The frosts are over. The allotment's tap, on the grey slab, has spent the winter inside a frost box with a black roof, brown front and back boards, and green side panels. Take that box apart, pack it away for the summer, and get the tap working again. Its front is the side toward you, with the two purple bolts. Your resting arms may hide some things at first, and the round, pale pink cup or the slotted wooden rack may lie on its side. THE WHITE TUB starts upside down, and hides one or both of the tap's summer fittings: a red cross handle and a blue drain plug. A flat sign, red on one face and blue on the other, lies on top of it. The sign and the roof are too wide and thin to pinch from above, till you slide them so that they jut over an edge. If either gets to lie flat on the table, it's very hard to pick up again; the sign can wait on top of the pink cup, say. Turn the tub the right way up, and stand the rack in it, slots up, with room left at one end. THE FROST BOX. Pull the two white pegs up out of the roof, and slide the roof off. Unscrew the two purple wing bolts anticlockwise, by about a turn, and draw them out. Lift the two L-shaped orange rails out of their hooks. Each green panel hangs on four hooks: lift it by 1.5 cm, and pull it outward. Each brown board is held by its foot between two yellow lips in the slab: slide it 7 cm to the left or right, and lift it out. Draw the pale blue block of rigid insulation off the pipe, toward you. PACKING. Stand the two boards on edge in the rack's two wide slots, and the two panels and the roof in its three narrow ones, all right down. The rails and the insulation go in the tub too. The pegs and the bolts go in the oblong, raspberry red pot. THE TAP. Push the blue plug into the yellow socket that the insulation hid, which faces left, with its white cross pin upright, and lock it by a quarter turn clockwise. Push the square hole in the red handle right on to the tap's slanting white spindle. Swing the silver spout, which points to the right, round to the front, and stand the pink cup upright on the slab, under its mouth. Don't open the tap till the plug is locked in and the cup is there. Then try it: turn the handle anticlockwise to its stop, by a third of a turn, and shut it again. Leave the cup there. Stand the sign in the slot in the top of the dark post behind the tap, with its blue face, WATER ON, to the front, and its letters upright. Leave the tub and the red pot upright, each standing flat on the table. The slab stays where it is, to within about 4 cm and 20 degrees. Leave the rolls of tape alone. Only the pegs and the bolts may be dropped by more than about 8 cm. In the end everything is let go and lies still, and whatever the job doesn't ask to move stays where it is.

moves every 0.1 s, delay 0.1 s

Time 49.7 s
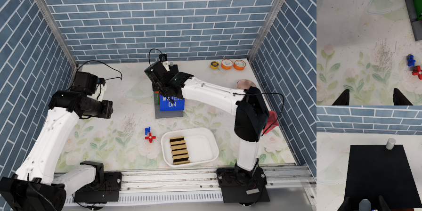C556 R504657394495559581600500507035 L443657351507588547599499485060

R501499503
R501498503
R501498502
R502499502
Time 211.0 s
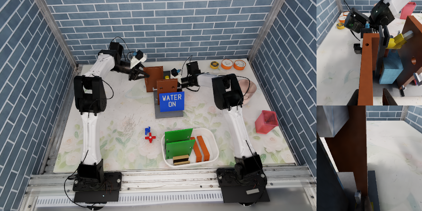C556 R506701418404527494494502600000 L487669415591541505506500400032

L500498500500500500469
L500498500501500500478
L500498500501500500478
L500498500501500500478
L497491499500500501490
L494485497499500501490
L493480499
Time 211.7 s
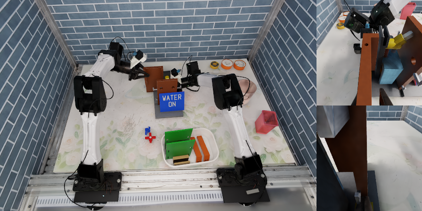C556 R506701418404527494494501600000 L487669415591542505506499400024

L493474501502500499490
R502499501 L495476501503501497490
R503501502 L496478501504501496490
R503502502 L496479502504502496490
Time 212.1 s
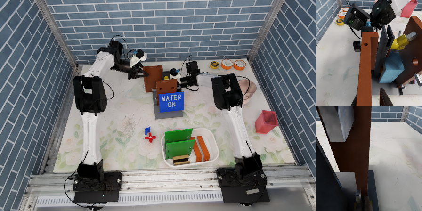C556 R505700418404527494494501600000 L486668415589545505508497400024

R503502502 L496479502504502495490
R503502501 L496479502505502495490
R503502501 L497479501506502495490
R503502501 L497479501506502495490
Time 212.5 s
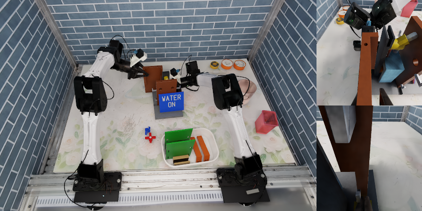C556 R505700418404527494494500600000 L486668415588546505508496400024

R503502501 L497479501506502494490
R503502501 L497479501506502494490
R502502501 L497479501505502494490
R501502500 L497478501505502494490
R501503500 L497478501505502494490
R501507500 L498477501506502493490
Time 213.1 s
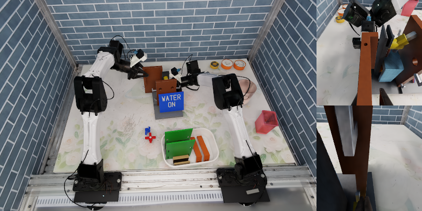C556 R505697418403525493492498600000 L486668415588547505508495400024

R502511499497501498500 L498476501506502493490
R502512499496501497500 L498477501506502493490
R502512499496501497500 L498477501506502494490
R501512499497501498500 L498477501505502494490
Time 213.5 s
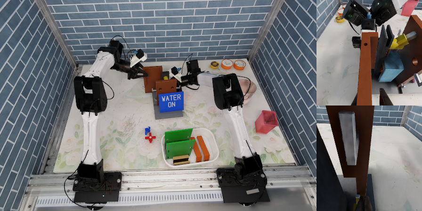C556 R505697418403525493492499600000 L486668415588547505508495400024

R501513499497501498500 L498477501505502494490
R501512499497501498500 L498477501506502494490
R501512499497501498500 L498477502506502493490
R501511499 L498477502506502493490
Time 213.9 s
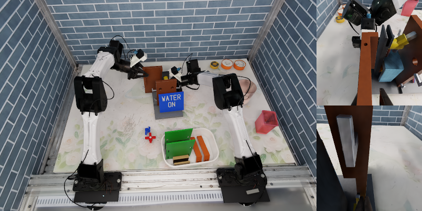C556 R505697418404525493492499600000 L486668415588547505508495400024

R501510499 L498477502506502493490
R500509499 L498477501506502493490
R500509499 L498477501506502494490
R500508499 L498477501506502494490
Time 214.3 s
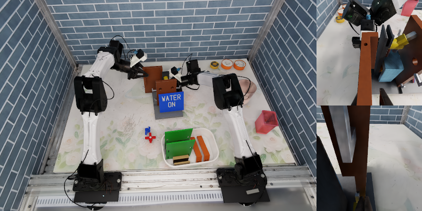C556 R505698418404526493493500600000 L486668415588547505508495400024

R500504499 L498477501506502493490
R500500500 L498477502506502493490
L498477501506502493490
L498477501506502494490
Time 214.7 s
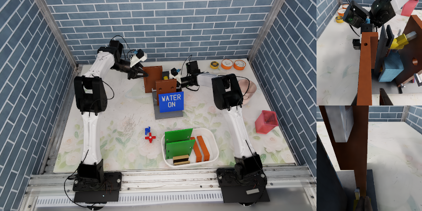C556 R505700418404527493493502600000 L486668415588547505508495400024

L498482501505502495490
L498486502504501496490
L498490502503501498490
L498495501502500499490
L499498501
L499501500501500500490
L499501499500500500514
L499501499500500500508
L499501499500500500507
L500505500
L502511500496499502500
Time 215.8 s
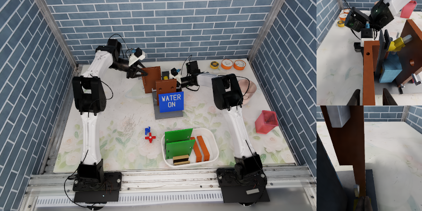C556 R505700418404527493493502600000 L485665415589545506507499400032

L502513500496499502500
L502513500496499502500
L501513500496499502500
L500513501496499502500
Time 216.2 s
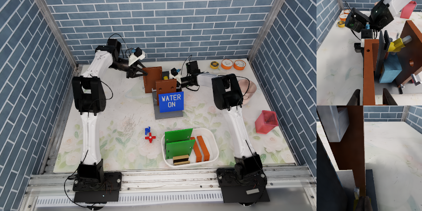C556 R505700418404527493493502600000 L485665415589545506508498400032

L499512501497499502500
L499512501497499502500
L500512501498499502500
L500510501
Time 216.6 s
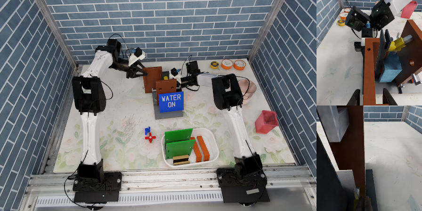C556 R505700418404527493493502600000 L485666415589546506509496400032

L500507501
L501503501
hold
hold
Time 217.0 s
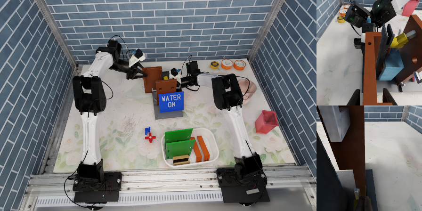C556 R505700418404527493493502600000 L484668415588547506509496401032

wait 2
R497499499 L500499499
R495498499 L498499499
R493498499 L497499499
R490498499 L496499499
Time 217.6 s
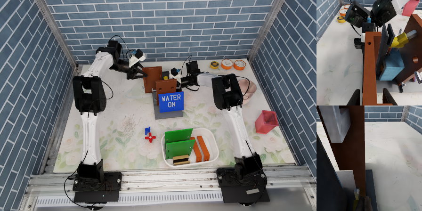C556 R505700418404527493493502600000 L484668415588547506509496401032

R488498498 L495499499
R487498498 L494499499
R490499498 L495499498
R493500498 L496499499
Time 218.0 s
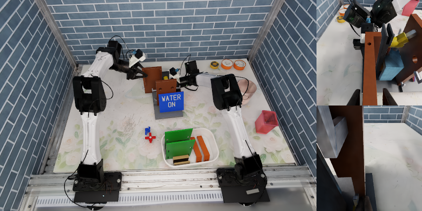C556 R503699418404526493493502600000 L484668415588547506509496400032

R494500498 L497499499
R495501498 L497499499
R495501498 L497499499
R495501498 L497498499
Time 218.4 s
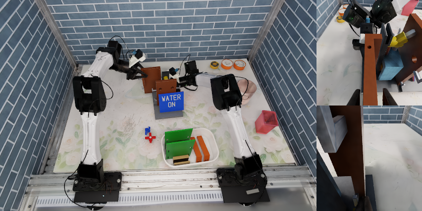C556 R503699418404526493493502600000 L484668414588547505508496400032

R496502498 L497498500
R498502498 L497498501
L498498501
L499497501
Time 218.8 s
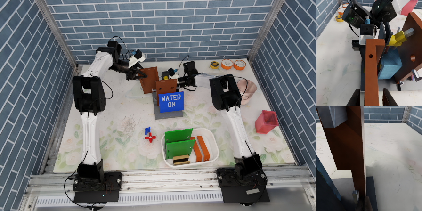C556 R501700417404526493493501600000 L484669414588547505508495400032

R501498501 L501497501
R501496502 L501497501
R501496501 L501497501
R501496501 L501498500
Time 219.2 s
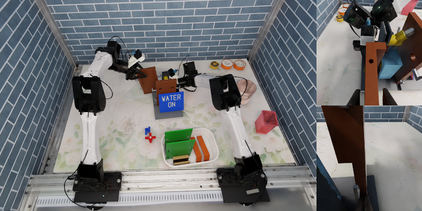C556 R501700417404527493493502600000 L483668414588547506509496400032

R501497501
R501497501
R501497501
R501497501
R501497501
R501497501
R501497501
R500497501
R500497500
R500498500
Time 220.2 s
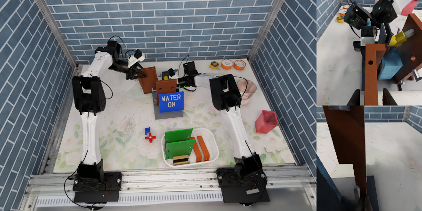C556 R501700417404527493493502600000 L483668414588547506508496400032

hold
hold
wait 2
L497496502504501495500
L495493503509501489500
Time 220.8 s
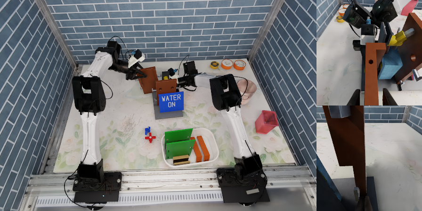C556 R501699417404527493493501600000 L484669414589546505508495400032

L488495501509501487500
L483492500511500486500
L483484501511499488500
L486481499511499490500
